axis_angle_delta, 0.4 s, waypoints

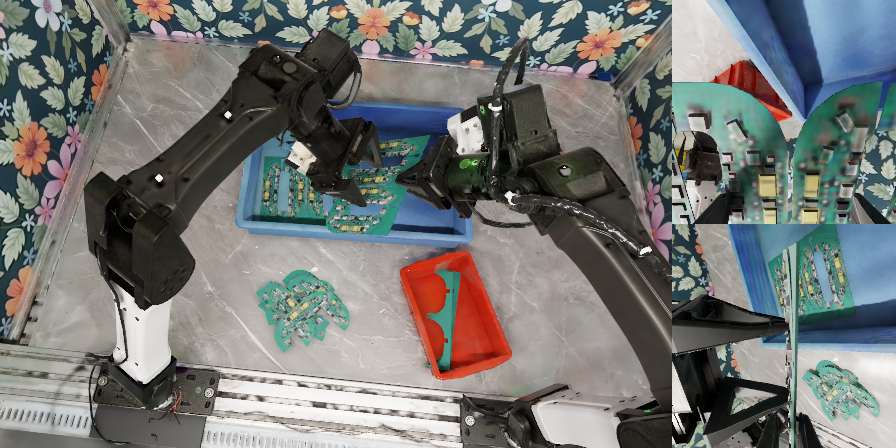R 307 -66 247, 26 66 -70, -22 -67 -71, 8. L 324 -10 203, -17 -62 -76, 95 -30 3, 68. Camera -10 16 824, 38 2 -92, 10 -99 2

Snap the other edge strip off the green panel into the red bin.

right position: 0.0 0.4 0.6; rotation: 0.91 -0.38 0.18 2.2; gripper: 0.0
left position: 0.0 0.0 -0.1; rotation: 0.65 -0.74 -0.16 0.2; gripper: 6.4
